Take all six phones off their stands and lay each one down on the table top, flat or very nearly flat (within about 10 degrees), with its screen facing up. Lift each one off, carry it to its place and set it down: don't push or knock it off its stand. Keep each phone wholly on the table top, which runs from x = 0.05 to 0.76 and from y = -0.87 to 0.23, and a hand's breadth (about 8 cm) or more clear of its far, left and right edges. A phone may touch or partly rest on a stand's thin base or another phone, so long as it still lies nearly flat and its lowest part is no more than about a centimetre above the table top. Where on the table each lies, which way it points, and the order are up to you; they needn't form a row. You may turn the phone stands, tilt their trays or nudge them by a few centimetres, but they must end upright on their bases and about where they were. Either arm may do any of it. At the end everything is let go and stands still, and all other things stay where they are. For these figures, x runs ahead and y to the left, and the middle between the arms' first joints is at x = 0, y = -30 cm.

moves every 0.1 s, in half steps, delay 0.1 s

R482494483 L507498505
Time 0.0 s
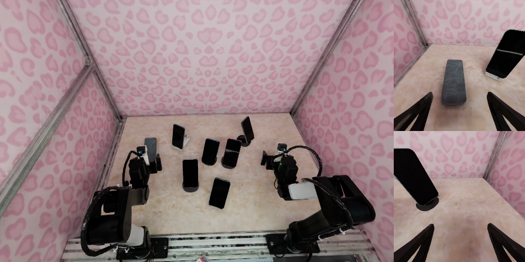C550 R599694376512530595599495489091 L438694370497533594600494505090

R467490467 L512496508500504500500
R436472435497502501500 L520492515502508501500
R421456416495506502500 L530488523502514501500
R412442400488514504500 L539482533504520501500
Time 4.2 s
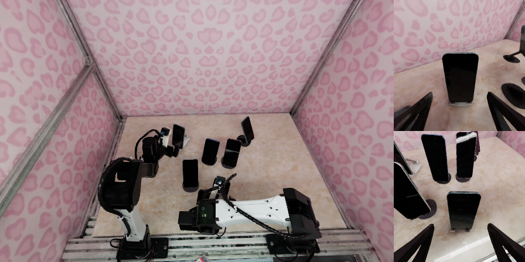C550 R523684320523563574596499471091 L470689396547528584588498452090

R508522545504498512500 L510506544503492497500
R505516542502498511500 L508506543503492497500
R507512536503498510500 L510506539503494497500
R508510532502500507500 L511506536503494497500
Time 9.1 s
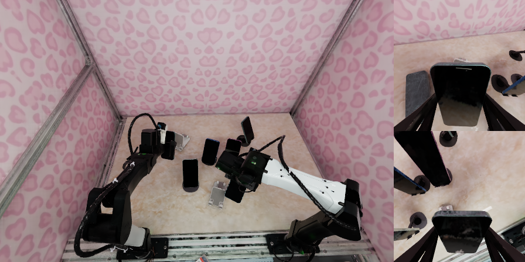C550 R552676335513594531586504450072 L461681376524566571597485481071

R541546529422504541490 L450582326395448510490
R534560542427504540490 L457582324394448512490
R533574552431504542490 L458580322396448513490
R533594569452500534490 L461586319395450514490
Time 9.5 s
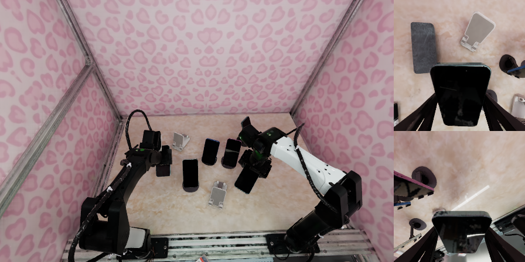C550 R564683345499600497579499438072 L457687357511589543598484508071

R534604584473496529490 L463598314395450516490
R529614574486492521490 L471610327404456515490
R525620568495492515490 L478612344415460513490
R513606547496492511490 L481608371437472512490
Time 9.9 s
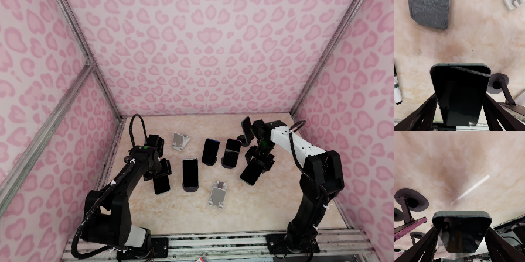C550 R573698357493599486577497436072 L455698340503599511595493531071

R504596525497494509490 L484602393454484510490
R496578505495496509490 L486578417467492510490
R491564495493496508490 L488560437472494507490
R492556493493498508490 L488548449474496508490
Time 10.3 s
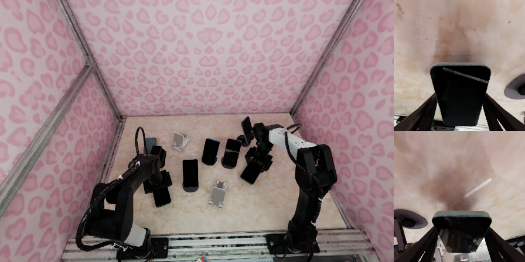C550 R575707361492599487578498438072 L455708332502600502593497536071

R493556491491498507490 L487550447472496507490
R493558485489500507490 L486552438470496508490
R494560481487500506490 L484552431467496510490
R494552481487500506490 L484544431468496508490
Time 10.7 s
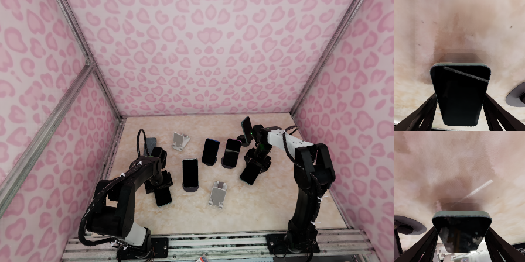C550 R575711361492599487579498438072 L455712333502600503593497536071

R493542483489500507490 L484536431468496508490
R493534483489500507490 L485528433470496508490
R493532483489500507490 L485526433468496508490
R494530481489500507490 L484526431467496510490
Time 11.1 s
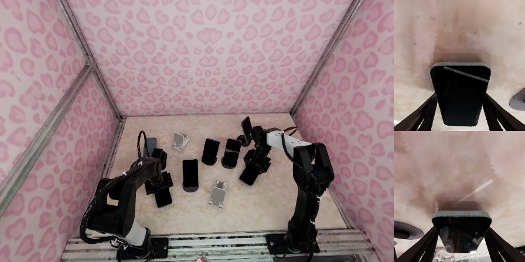C550 R575713361492599487579498438072 L455713334502600504593496536071

R494530481489500507490 L484526431467496510490
R495526483489500507490 L484522435470496508490
R496518488492500504490 L486514442474498508490
R495516490495498502490 L486514442474498508490
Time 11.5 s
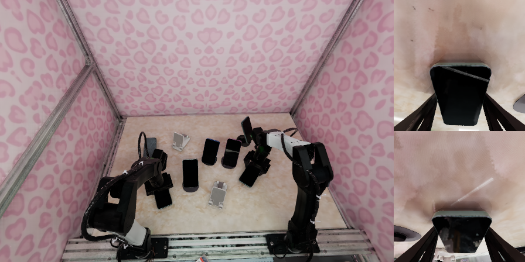C550 R574714360489598485578499438072 L455715332502600502593498537071

R497514490 L486514444475498506490
R499514491 L486514444475498506490
R499514491 L487514445475498506490
R499514491 L488514443475500506490
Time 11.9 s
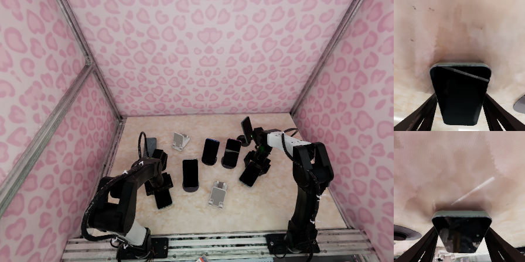C550 R574715360488598485578500438072 L455715332502600502593498537071

R499506496498500499508 L494506468486500504508
R500498500 L499500491496500501500
R500498500498500499514 L497498490496500501515
R500496500500500500514 L497496490496500501514
R501478504503496499514 L497484490496500501514
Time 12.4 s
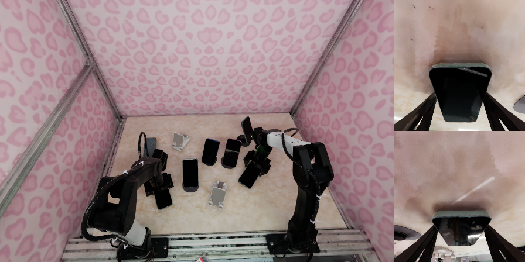C550 R574714360488598484578500437085 L455715332501600501593498537085

R501460509506494500505 L499470491496500501505
R508440530527476501500 L504448489499502502500
R513422555546460501500 L510426489506502502500
R516410575566444504500 L523402489525506507500
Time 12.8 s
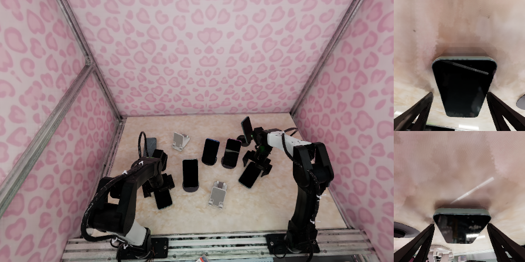C550 R574712361487598487583503444089 L455711330501600499593500537089

R520406588579436504500 L532390486539510509500
R522416588583432504500 L540392488550512515500
R520424589586428502500 L541402491554510516500
R512426593588426503500 L541418497555508519500
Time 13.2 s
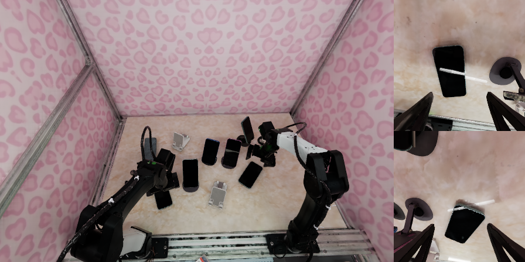C550 R578703369482597514595521476089 L464695328498597523596496526089

R506420597592426504500 L542426506559506520500
R501412602595424506500 L543430515562504522500
R498404603599422507500 L548430525569504520500
R496398604599422507500 L553428535572502519500
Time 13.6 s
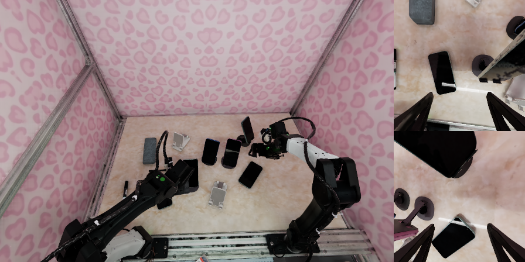C550 R580699379468587537595528516089 L475687327493587549599500513089

R492392601601422508500 L560426540575502515500
R489388600599422509500 L561430543570500512500
R486394595595424508500 L563432543563500509500
R483406585578436506500 L552440539551496505500
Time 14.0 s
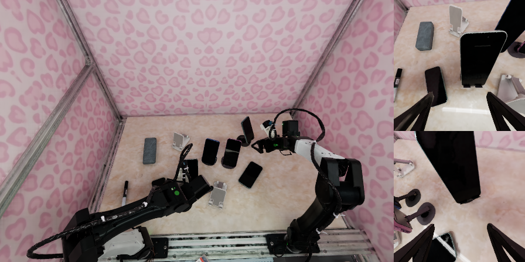C550 R582691392447567553581520556089 L486681330491568573600507506089

R481404574568448505500 L545442535542496500500
R482412551552466503500 L529446527531496496500
R487428531539478503500 L516452520523496493500
R493446521527488501500 L509458516517496493500
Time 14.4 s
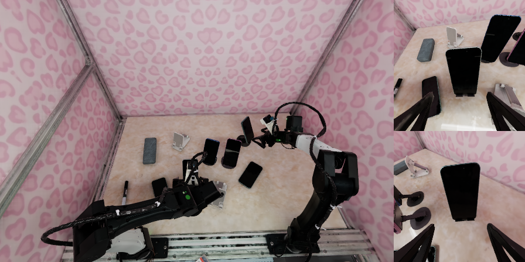C550 R580685399435554554568508573089 L490679333489558581599509507089

R496454518521494501500 L508464513513498494500
R498458518519496500500 L507468511510498495500
R500458519517496500500 L507468509510498495500
R500462517515498501500 L506474508508498496500
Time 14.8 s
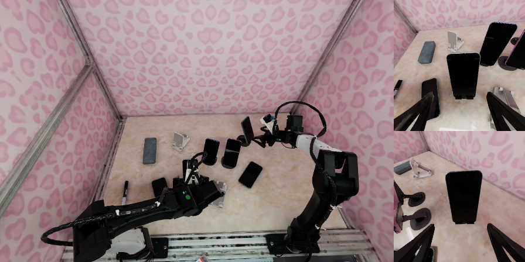C550 R579683400434551554566505575089 L491677334489555583599507508089

R502470513511500500500 L502482505
R501484504 L499492502
R500492500
R501494498
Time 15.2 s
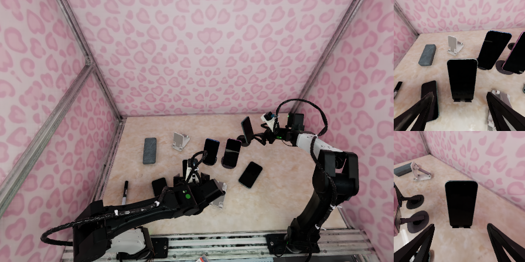C550 R579680402433549556565502576089 L491675335489554584599506509089

R501494498
R501494498
R501494498
R501494498
R501494498
R501496498
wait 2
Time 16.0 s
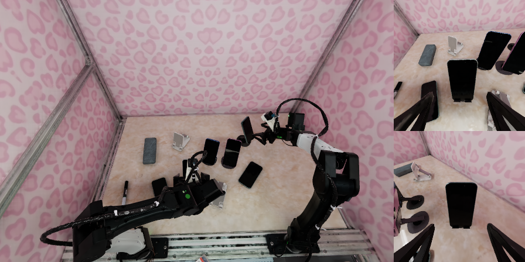C550 R579679402433548557565501576089 L491674335490553584599505509089

R500504500
R500504500
R500504500
R500504500
R500504500
R500504500
R494510506499502502500 L504514506496504499500
R487516514499504502500 L510526514494508498500
R480526527 L512536525496508494500
R473538535503506503500 L509544535498508493500
